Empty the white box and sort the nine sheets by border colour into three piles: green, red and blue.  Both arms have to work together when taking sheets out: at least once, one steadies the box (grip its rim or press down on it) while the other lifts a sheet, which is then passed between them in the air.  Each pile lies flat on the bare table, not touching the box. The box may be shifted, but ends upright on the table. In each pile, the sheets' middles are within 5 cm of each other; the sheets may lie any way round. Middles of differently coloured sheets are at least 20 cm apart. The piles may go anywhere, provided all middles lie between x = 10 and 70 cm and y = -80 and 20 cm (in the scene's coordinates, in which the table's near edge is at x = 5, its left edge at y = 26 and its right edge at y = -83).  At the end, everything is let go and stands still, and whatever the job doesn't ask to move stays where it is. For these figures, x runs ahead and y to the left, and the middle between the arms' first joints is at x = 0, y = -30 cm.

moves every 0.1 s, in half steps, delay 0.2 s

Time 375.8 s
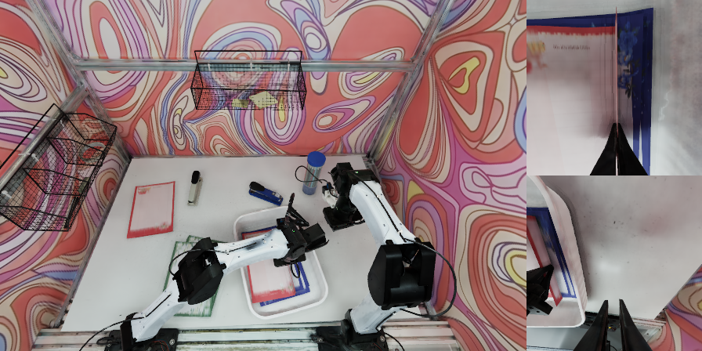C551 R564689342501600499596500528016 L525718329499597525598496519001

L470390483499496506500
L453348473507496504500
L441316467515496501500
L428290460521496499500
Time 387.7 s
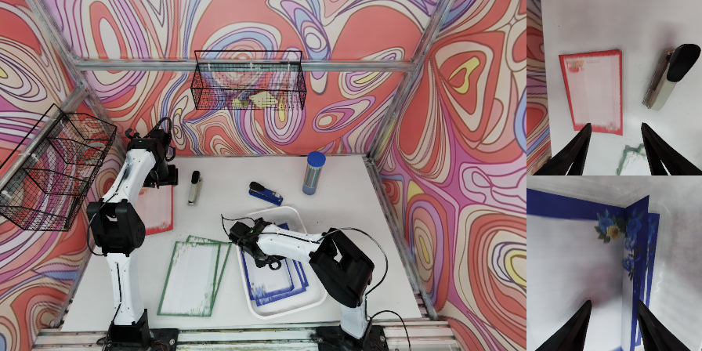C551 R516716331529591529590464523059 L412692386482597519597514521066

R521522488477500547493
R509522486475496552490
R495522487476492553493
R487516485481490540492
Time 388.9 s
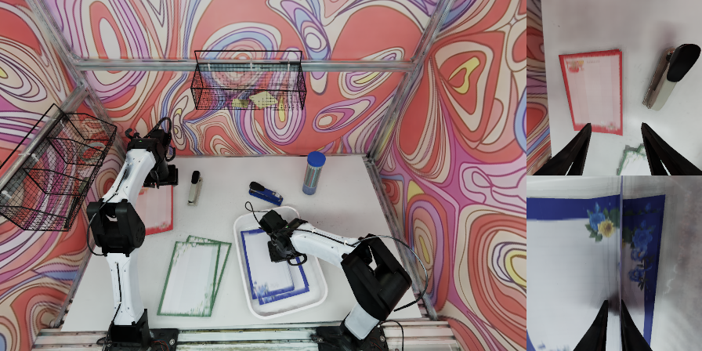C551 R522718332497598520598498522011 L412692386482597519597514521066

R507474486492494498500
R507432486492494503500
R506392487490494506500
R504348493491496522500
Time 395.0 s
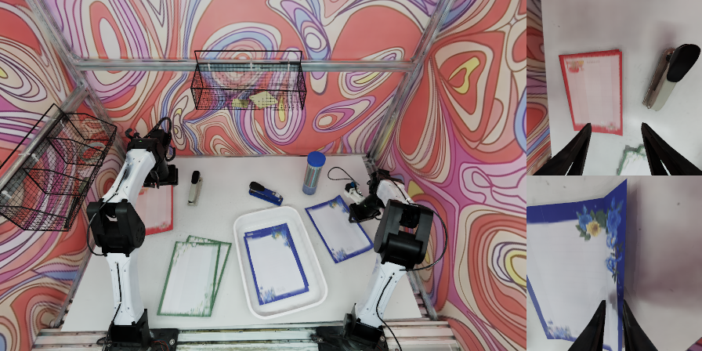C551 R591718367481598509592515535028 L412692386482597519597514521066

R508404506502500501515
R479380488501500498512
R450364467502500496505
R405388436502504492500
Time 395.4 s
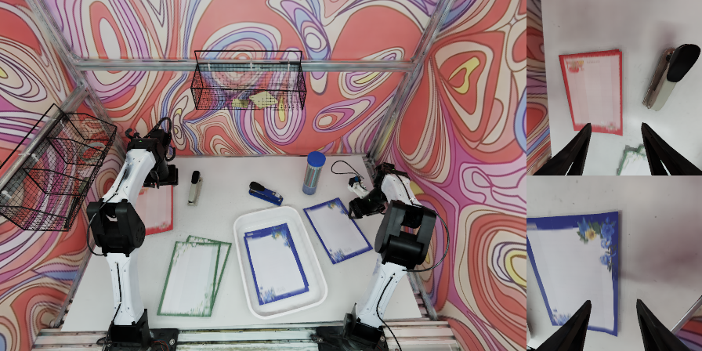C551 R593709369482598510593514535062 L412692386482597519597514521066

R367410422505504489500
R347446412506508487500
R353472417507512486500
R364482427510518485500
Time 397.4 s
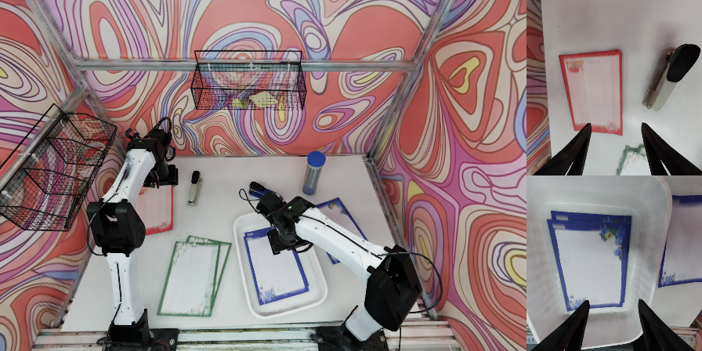C551 R524692330506598517595489529066 L412692386482597519597514521066

R500496500
hold
hold
hold
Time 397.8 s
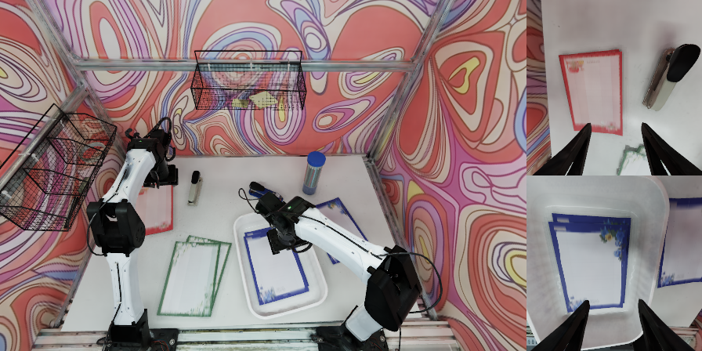C551 R524692330506598518595488528066 L412692386482597519597514521066

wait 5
R500532496
R499568493
R501616489
R496644494501502503500
R488616505505502504500
R482582514505502507500
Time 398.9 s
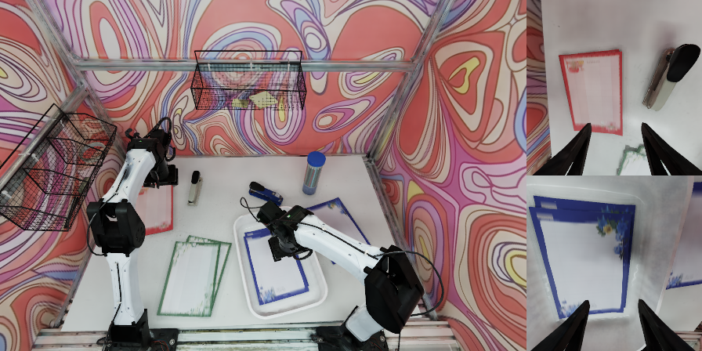C551 R526702327508598516595487529066 L412692386482597519597514521066

R480554519505502507500
R488548512
R496550503
R501552498
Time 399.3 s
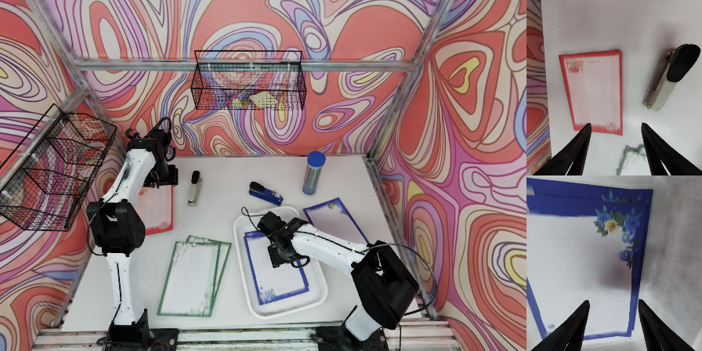C551 R525712328505598519595489529066 L412692386482597519597514521066

R502542496
R502534496
R505528494
R506528492495502497500
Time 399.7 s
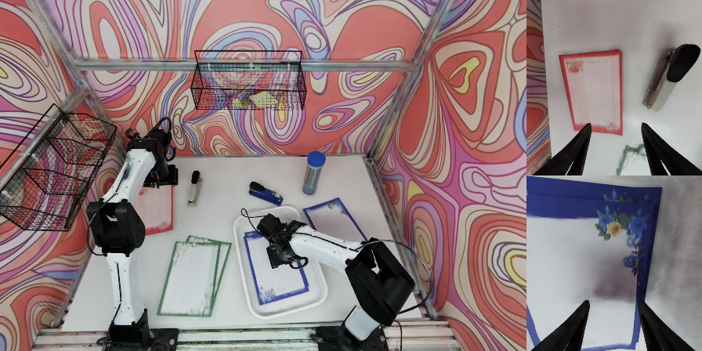C551 R524716328505598520595490528066 L412692386482597519597514521066

R506528492495502496500
R507528490494502495500
R506522492495500496500
R504514495
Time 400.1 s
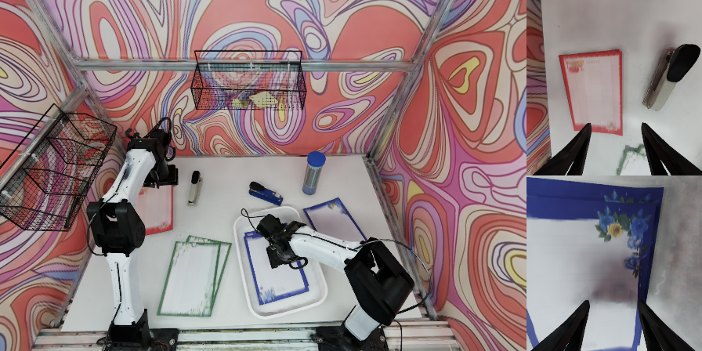C551 R524717328505598520595490528066 L412692386482597519597514521066

R502508496
R502508496
R503506495
R504506495
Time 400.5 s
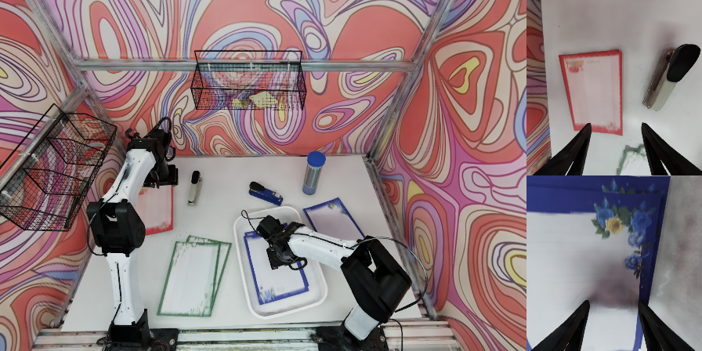C551 R524718328505598519595489528066 L412692386482597519597514521066

R504506495
R504506495
R504506495
R504506495
R504506495
R504506495
R503506495
R503508495
R503508495496500498513
R503506495496500498513
R495508491496500505517
R488510488493498510511
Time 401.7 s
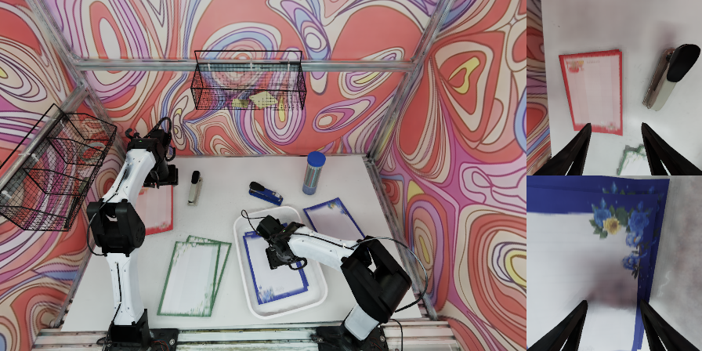C551 R524718329505598520596489528074 L412692386482597519597514521066

R481514484490498515506
R477514480487498518500
R483514480488498516500
R492512480488498512500
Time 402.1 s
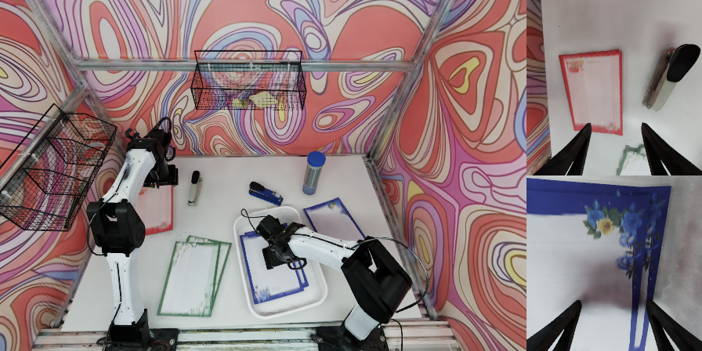C551 R522718329501598521596493527087 L412692386482597519597514521066

R505512485488500505493
R514510485490500502493
R521508488491498500487
R526508488492498498490
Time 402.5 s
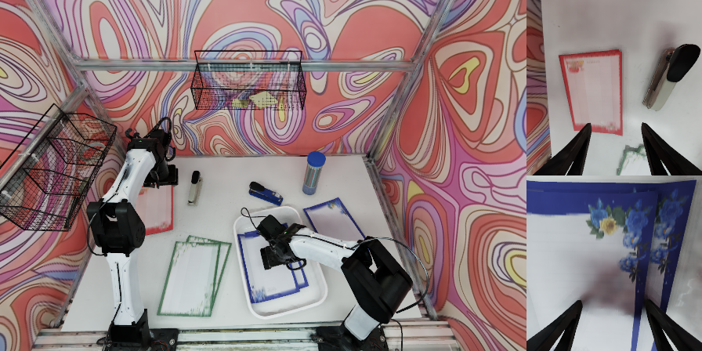C551 R519719328494598519596501528083 L412692386482597519597514521066

R526502488497498479494
R521496488504498460500
R525492490507500445495
R525490490509502440500
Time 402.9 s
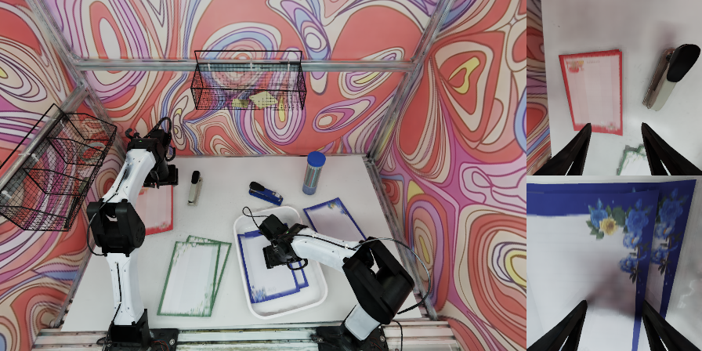C551 R519719329494598519596501528072 L412692386482597519597514521066

R528492489509504440492
R529494490508504442495
R531498491506506452491
R534502490503506462493
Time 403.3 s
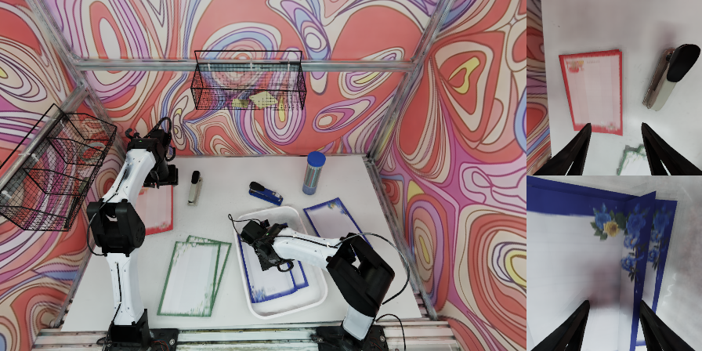C551 R517717328516595526593476528064 L412692386482597519597514521066

R536508491496506485490
R536514491488504503494
R534518490481502524491
R530520488474500541493
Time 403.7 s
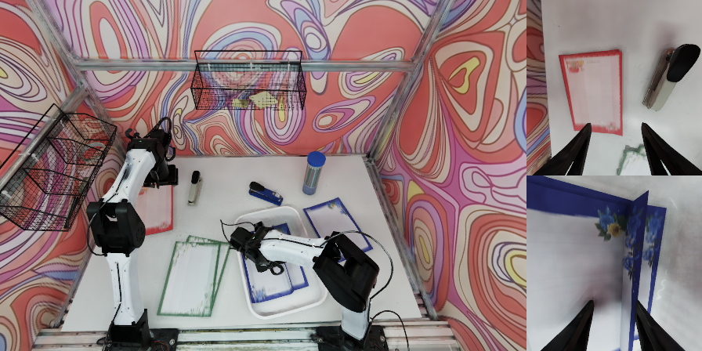C551 R516717328526592531590466527053 L412692386482597519597514521066

R519520485473496547490
R503518484474492549493
R493514483478490536491
R493510483482490523494
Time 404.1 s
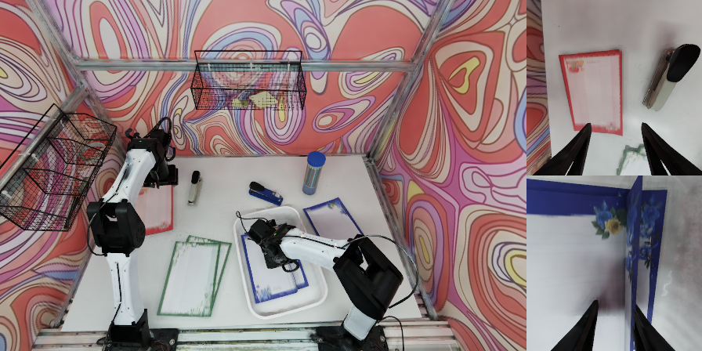C551 R521718329507597524596487524041 L412692386482597519597514521066

R501506485488490507492
R513506486491492500494
R517504488491494500481
R519502489491494500483
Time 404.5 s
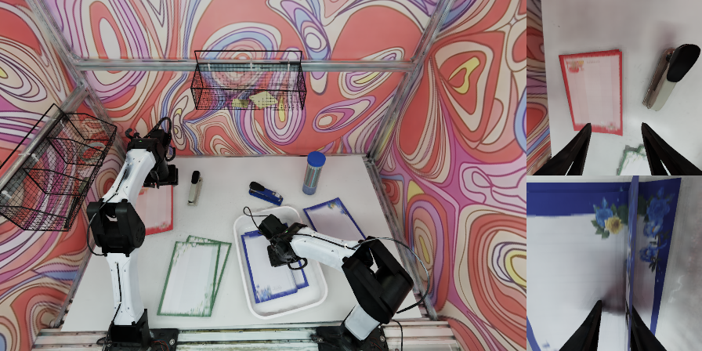C551 R521719329497598519597498525032 L412692386482597519597514521066

R516500486491494500477
R512498484492494498484
R509484482492494498495
R510468485494496499500
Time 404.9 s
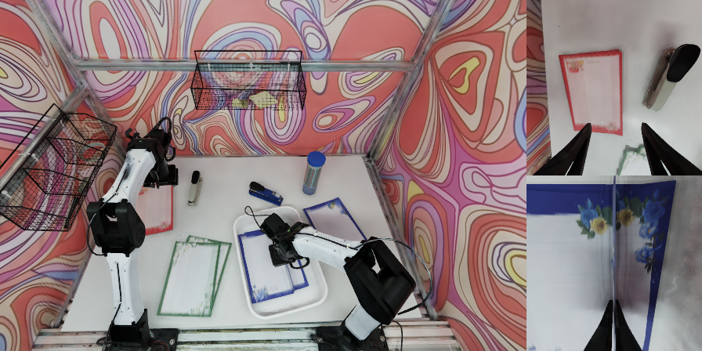C551 R522719329496598519597499526003 L412692386482597519597514521066

R509426486492496503500
R510386489493496505500
R506342496492496521500
R507320499493496532500
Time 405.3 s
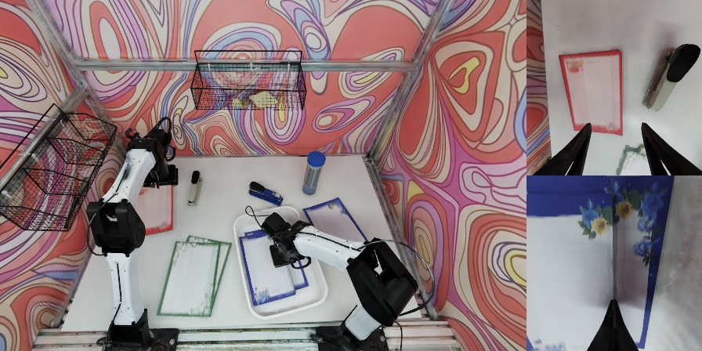C551 R523715328497599515596499527001 L412692386482597519597514521066

R516316490486496538500
R517322479483492540500
R514338471481490540500
R512352466482488538500
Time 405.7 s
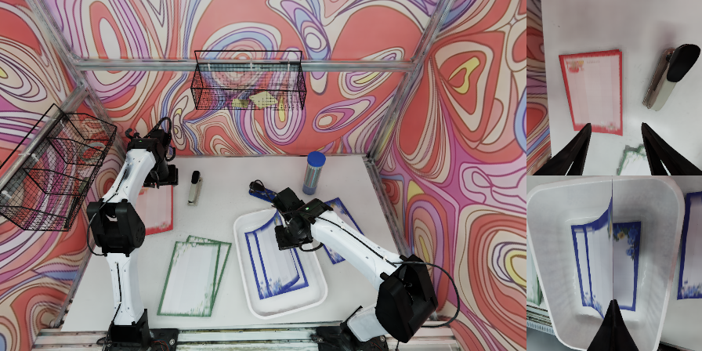C551 R524690332482597516596514524001 L412692386482597519597514521066

R506398461485488526500
R501440462488488516500
R501474467491490509500
R500480478495492506500
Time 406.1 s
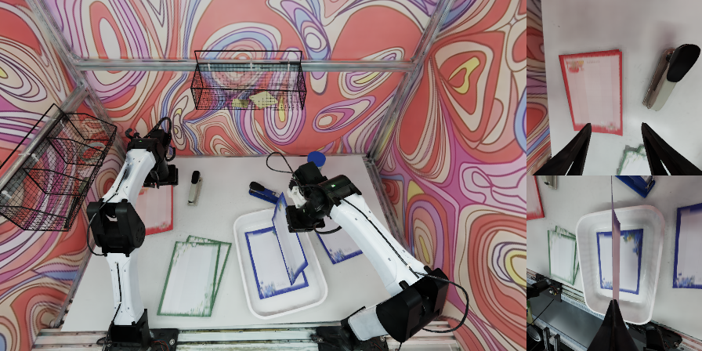C551 R526671332467594510593530523001 L412692386482597519597514521066

R497478488499494506500
R498478490501494507500
R498478495504496506500
R497484496504498506500
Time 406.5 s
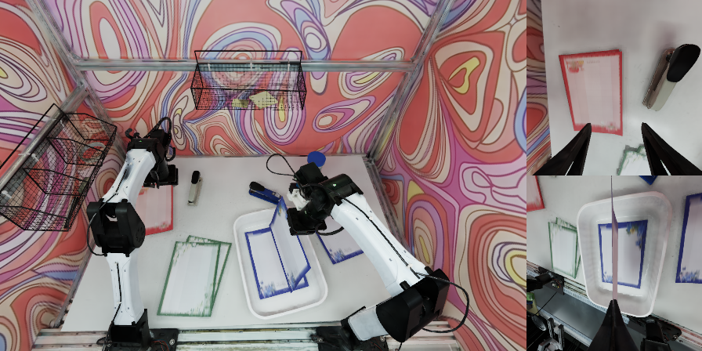C551 R526670329466594505592532524001 L412692386482597519597514521066

R498486499
R500488500
R502492501
R502496501
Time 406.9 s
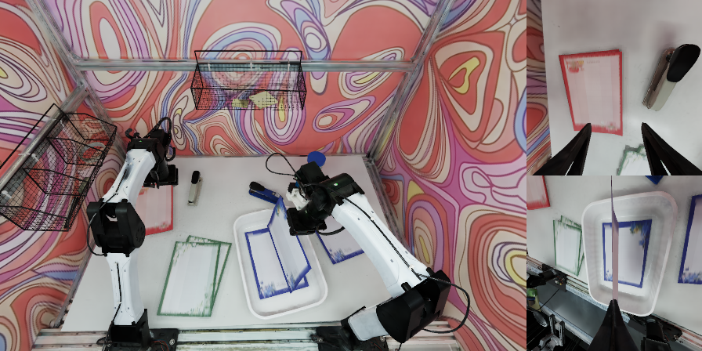C551 R525669328464593504590534526001 L412692386482597519597514521066

hold
hold
hold
hold
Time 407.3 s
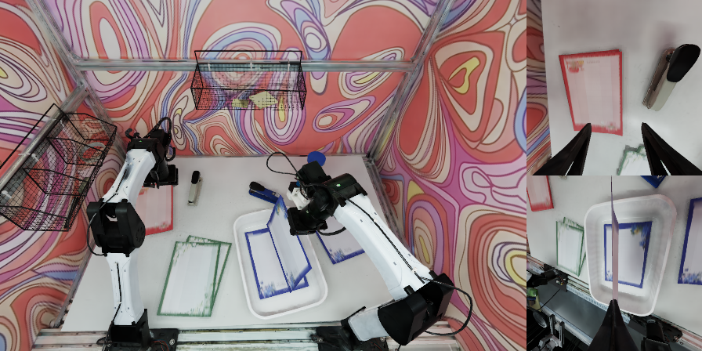C551 R525667328463593506590534526001 L412692386482597519597514521066

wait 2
R527494522500498500500
R556486541499498502500
R592478567498494504500
R609478578495486506500
R616500577500478509500
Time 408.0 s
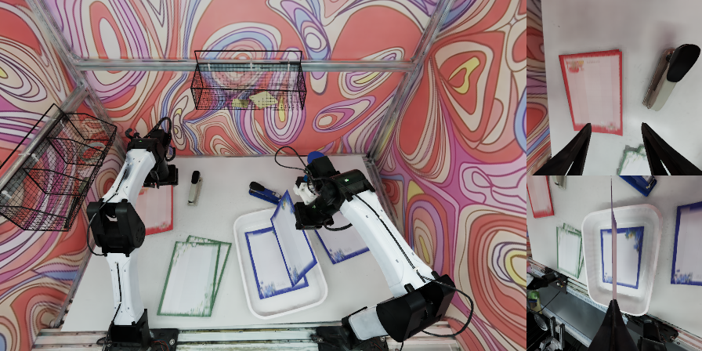C551 R532665333462592509591535524001 L412692386482597519597514521066

R616520572505474512500
R602560556497472510500
R587586558489472508500
R559608544486474506500
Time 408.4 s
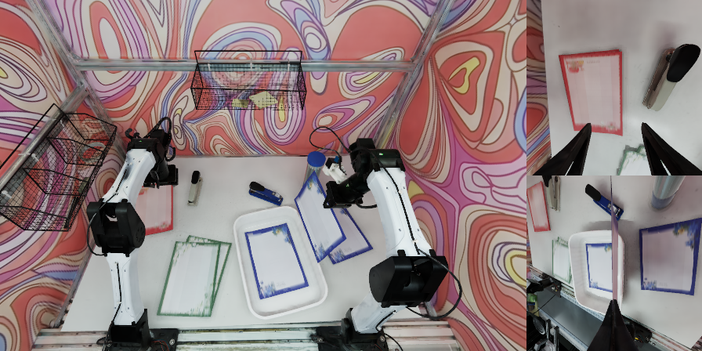C551 R554664349459591512590537525001 L412692386482597519597514521066

R536616531486480506500
R537606520493484501500
R549600524499490497500
R571598532502492492500
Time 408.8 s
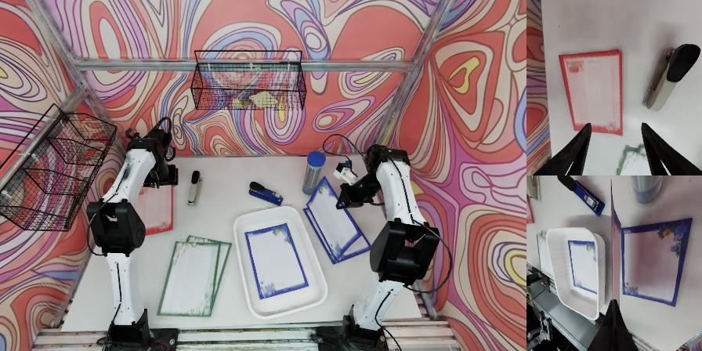C551 R566680356457590503587540529001 L412692386482597519597514521066

R589602537503494486500
R585608535503494479500
R575614528505494476500
R565620523505494471500
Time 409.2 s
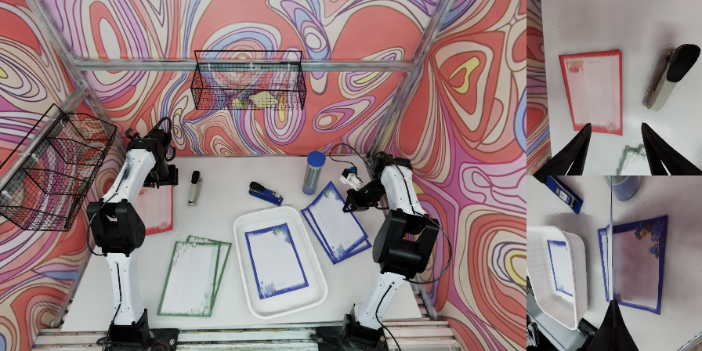C551 R577692361460592505588536531001 L412692386482597519597514521066

R562622524506494470500
R553610524505494471500
R544594519505496476500
R531564513502498483500
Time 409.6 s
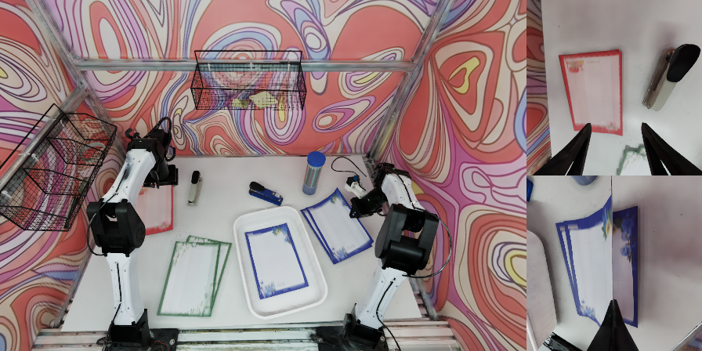C551 R587707364472596509591524534001 L412692386482597519597514521066

R520542505499498488500
R510530498496498494500
R504530491493498496500
R500530487491498500500
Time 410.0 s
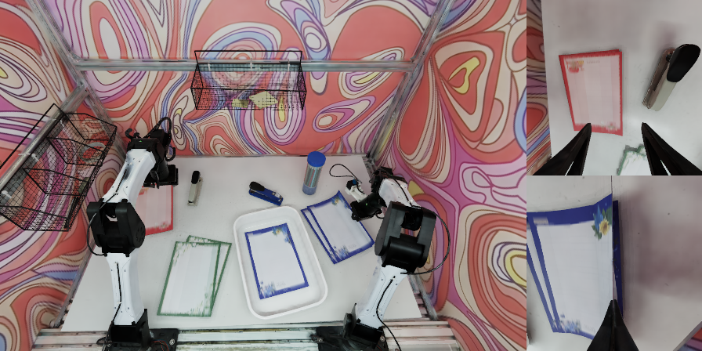C551 R591714367480597513592515535001 L412692386482597519597514521066

R498528486491498500500
R498526486491498500500
R499518488493500501500
R498508495
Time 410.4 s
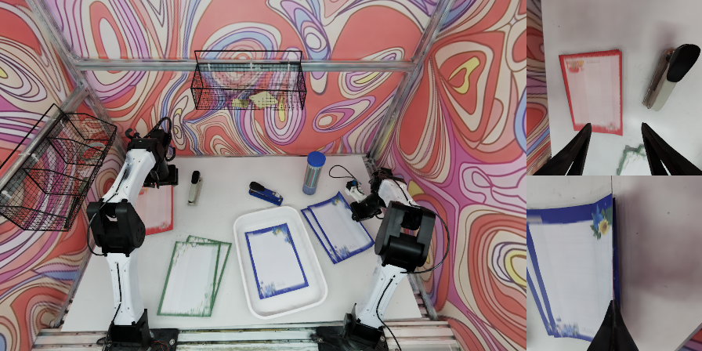C551 R591716367480597512592514536001 L412692386482597519597514521066

hold
hold
hold
hold
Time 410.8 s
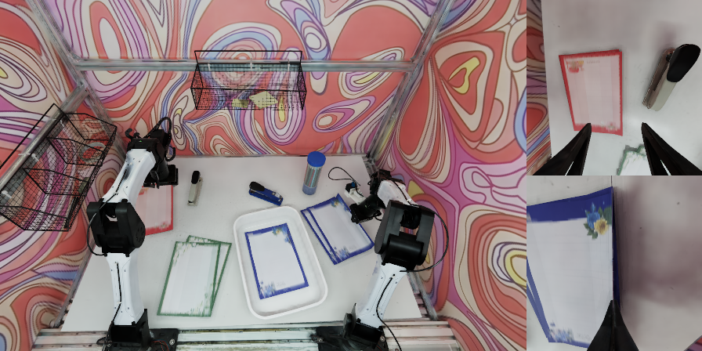C551 R591717366480598510592515535001 L412692386482597519597514521066

R502496501500500500524
R504492502500500500524
R507478504500500500540
R512462503500500500526
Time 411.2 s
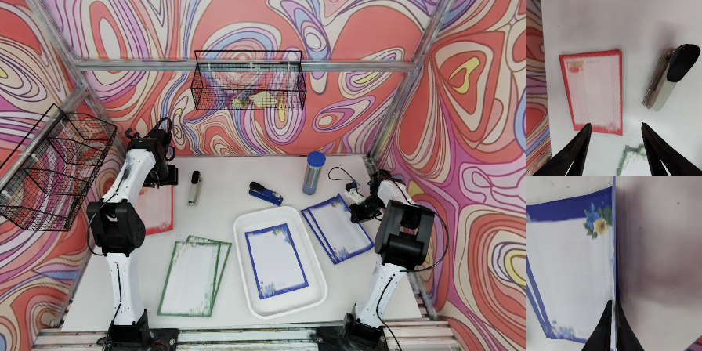C551 R591717366480598510592515535015 L412692386482597519597514521066

R513430506500500500528
R511406505500500500515
R482380487501500498512
R452366466499500497505
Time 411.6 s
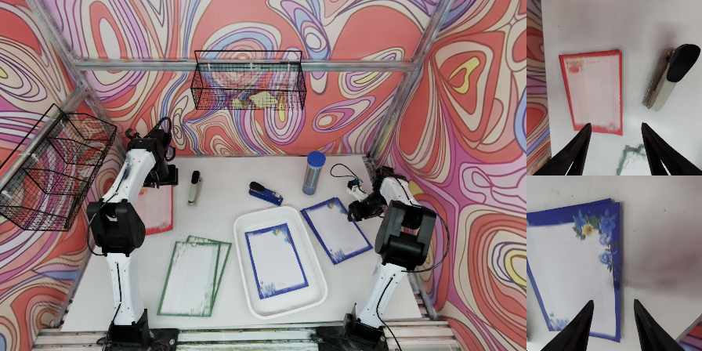C551 R593712368481598510592515535058 L412692386482597519597514521066

R408390433499504493500
R369410421506506487500
R350442411507508486500
R353466417508512484500
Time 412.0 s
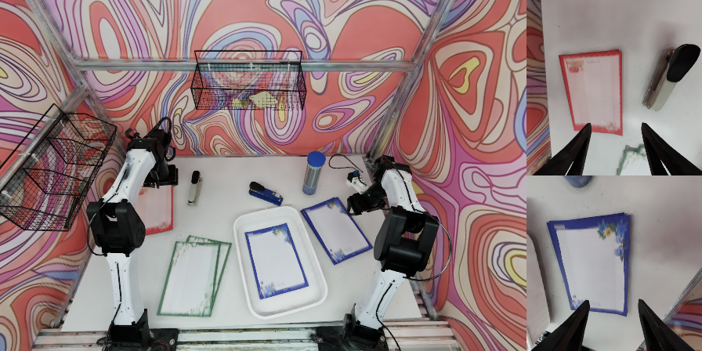C551 R585698363483598509592513536065 L412692386482597519597514521066

R367476431512518484500
R372480438514522485500
R372476438517524484500
R370474439519526485500
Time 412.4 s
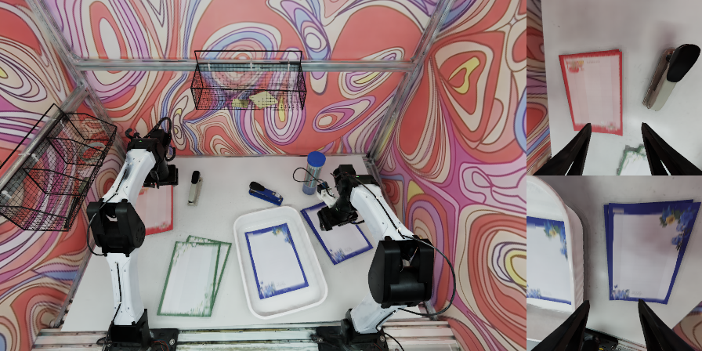C551 R559695347491599508592505540065 L412692386482597519597514521066

R374476439518526486500
R380478440517528488500
R417478455515530492500
R442478472514528494500
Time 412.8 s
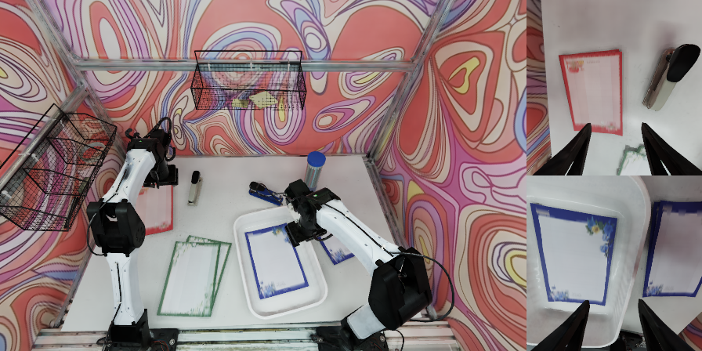C551 R534694334500599512592496540065 L412692386482597519597514521066

R476480495511524496500
R495482506510520498500
R502482510507514499500
R500482509507508499500
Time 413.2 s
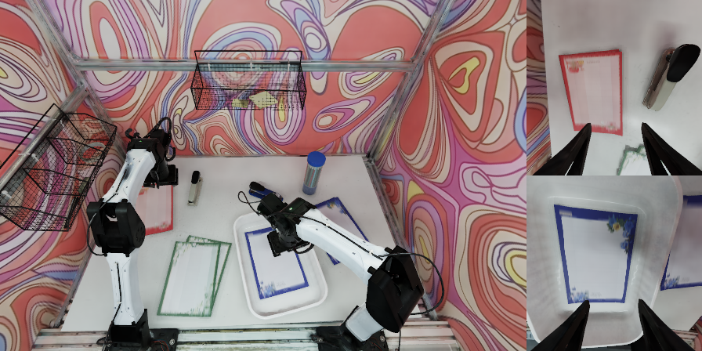C551 R524693329504599515594491532065 L412692386482597519597514521066

R498482508507506499500
R498482508506504501500
R496484507506502501500
R498490504
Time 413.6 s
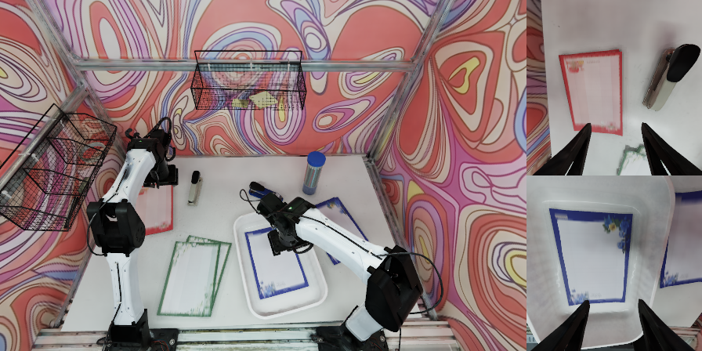C551 R525693329506599516595490528066 L412692386482597519597514521066

R499494502
hold
hold
hold
